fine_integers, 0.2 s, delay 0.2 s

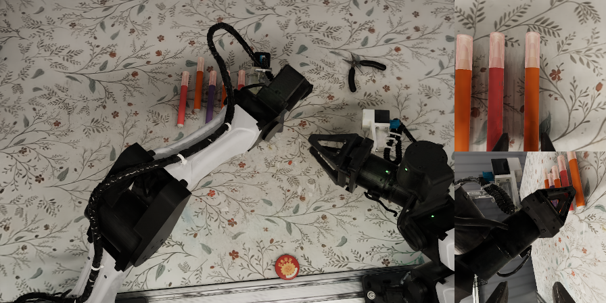R 262 -129 147, 61 75 -27, -18 -19 -96, 36. L 389 -39 37, 49 -4 -87, -15 -99 -4, 29. Camera 50 46 849, 30 -2 -96, -9 -100 -1
26225,-12863,14653,-17522,6409,-4610,3605,38890,-3855,3739,-30265,2479,-7959,2908

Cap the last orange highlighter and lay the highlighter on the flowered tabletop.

26259,-12893,14645,-17522,6425,-4628,3558,33946,1722,10241,-30416,2379,-8551,3038
